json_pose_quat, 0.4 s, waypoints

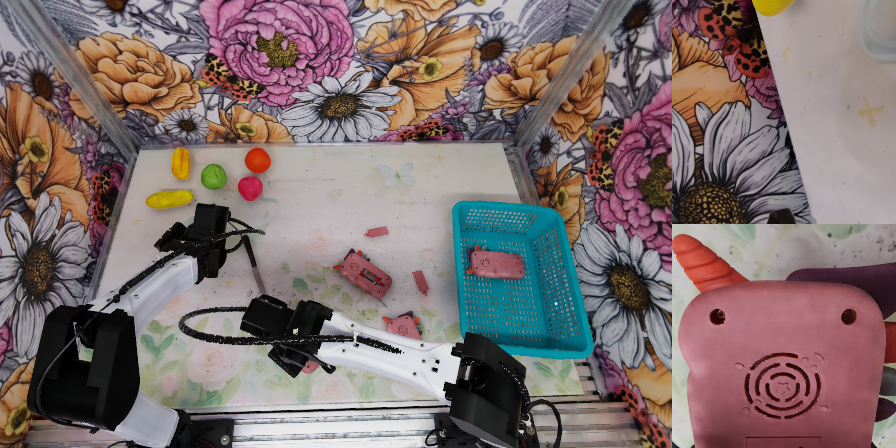R 164 72 79, 9 13 -99, 78 -63 -1, 67. L 390 371 110, 42 76 -50, -27 -42 -86, 0. Camera 31 6 843, 48 -2 -88, -3 -100 1
{"right": {"position": [0.164, 0.072, 0.079], "rotation": [0.039, -0.899, -0.430, -0.071], "gripper": 0.067}, "left": {"position": [0.390, 0.371, 0.110], "rotation": [0.485, -0.836, 0.231, -0.116], "gripper": 0.000}}

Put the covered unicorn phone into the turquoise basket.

{"right": {"position": [0.185, -0.053, 0.123], "rotation": [0.013, -0.980, -0.192, -0.055], "gripper": 0.026}, "left": {"rotation": [0.485, -0.836, 0.231, -0.115]}}
